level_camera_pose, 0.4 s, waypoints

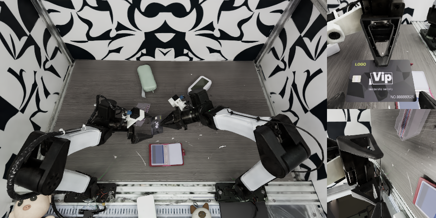R 5 693 342, -92 38 -10, 38 92 2, 0. L -54 707 338, 96 26 8, 9 -1 -100, 90. Camera 839, 1 86 51, 100 -1 0
R501673335408538490538592502000 L486677334596526508509499400090

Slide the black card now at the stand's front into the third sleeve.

L486677335596526509509499400080
